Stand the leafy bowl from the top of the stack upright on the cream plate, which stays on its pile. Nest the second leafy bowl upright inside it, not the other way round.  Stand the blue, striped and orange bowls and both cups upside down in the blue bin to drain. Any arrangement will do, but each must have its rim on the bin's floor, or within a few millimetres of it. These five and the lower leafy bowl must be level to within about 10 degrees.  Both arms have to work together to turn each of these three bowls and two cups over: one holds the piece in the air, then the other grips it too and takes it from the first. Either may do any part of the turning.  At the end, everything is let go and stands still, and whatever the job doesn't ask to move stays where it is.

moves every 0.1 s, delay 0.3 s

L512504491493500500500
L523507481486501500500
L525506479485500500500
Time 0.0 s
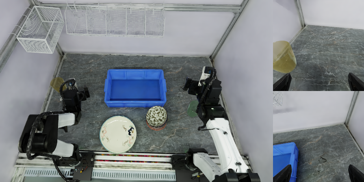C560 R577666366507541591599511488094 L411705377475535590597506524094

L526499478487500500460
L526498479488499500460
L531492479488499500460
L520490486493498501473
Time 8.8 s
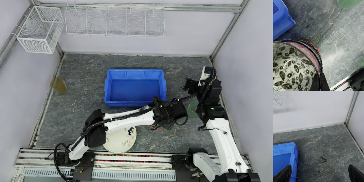C560 R577666366507541591599511488094 L540701322524594525581495441003

L491486498499500502497
L485478497499499503497
L479469497500499504498
R505511491498508500500 L471460496500496505498
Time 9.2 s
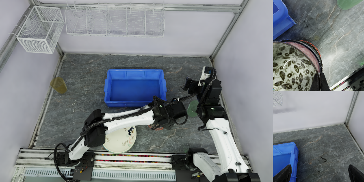C560 R577666366507541591599511488094 L540701322525594524580494441003

R510523482496515500500 L465452496501493505497
R510521482496515500500 L469459497501493504497
R515519478496518500500 L465467495502490505498
R519518475496522500500 L459476492502487507498
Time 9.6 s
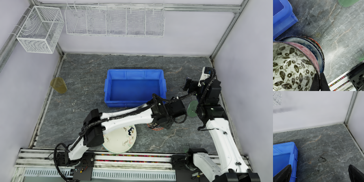C560 R577669365509542590598511485094 L536697321522595521580495441003

R516518476496519500500 L461483493502487507497
R515519470495521500500 L455491490503486510498
R514519466495522500500 L453498489503485512498
R512518466495521500500 L455501488503486512497
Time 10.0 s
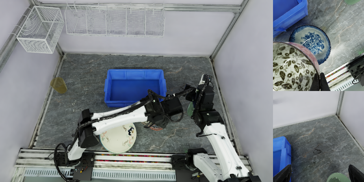C560 R578676358521547586595509472094 L528689319518596521584496446003

R512520467497521500500 L455504486503487512497
R511522468498522500500 L454506485504487512498
R509521471499520500500 L457505487504488512498
R508527477500518500500 L458508488504488512498
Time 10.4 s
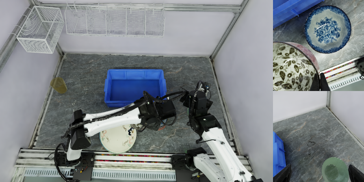C560 R579682350532552579590509457094 L517690315508598520590502456003

R508532481501516500500 L459510489504488512498
R506536484501514500500 L458513489504488513498
R506521490503511500500 L470506494505491510498
R507514494503508499500 L475502497506494509498
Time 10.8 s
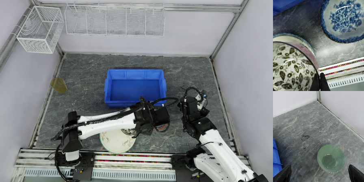C560 R577690343541554573583510446094 L506694310498598518593508465003

R507510495502506498500 L476501498506496508498
R506511494501505497500 L473502497505497509497
R505510494500504496500 L475502498505497509498
R505509495500503496500 L478500499505498509498
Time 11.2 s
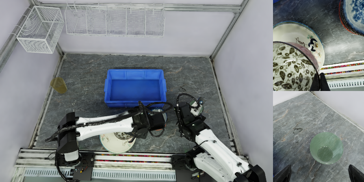C560 R578700339546557568580508440094 L499699307491598516595514472003

R505507496500503496500 L481500499505498509498
R505505496500503496500 L481499499505499509498
R505505497500503495500 L481499499505499508497
R506505496500503495500 L480499500505499508498
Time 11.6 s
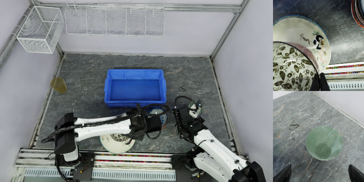C560 R578705338547558566579506439094 L495701306488598516595516474003

R506505496500503495500 L480498500505499508498
R506502497501503496500 L483496501505499508498
R505499498501502496500 L485495502505499508498
R505497499502502496500 L486495502505499508498
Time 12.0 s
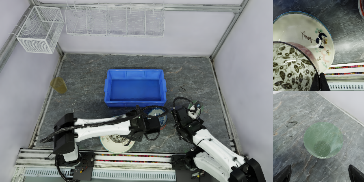C560 R578708337547559565579504439094 L493702305485598515595518474003

R506497499502502496500 L486494502505499507498
R506497498502502496500 L486495502505500508498
R506497498501502496500 L486495502505500508498
R505496499501502497500 L486495502505500507498
